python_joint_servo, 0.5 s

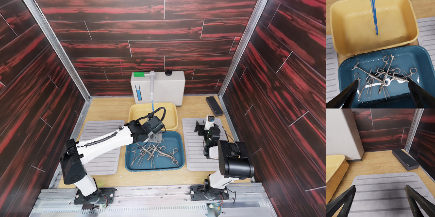R joints -8 90 18 58 -5 3, 384 -339 114, 97 -4 -25, -6 -100 -7, 95. L joints -58 99 85 -54 -22 -43, 273 5 176, 50 -9 -86, -17 -99 0, 94. Camera -125 -57 894, 63 -1 -77, -3 -100 0
right.servo_j([-0.133, 1.564, 0.308, 1.010, -0.081, 0.054])
right.gripper.move(0.095)
left.servo_j([-1.006, 1.721, 1.483, -0.942, -0.388, -0.747])
left.gripper.move(0.094)

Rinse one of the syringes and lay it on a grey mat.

left.servo_j([-1.030, 1.715, 1.476, -1.001, -0.342, -0.754])
left.gripper.move(0.095)
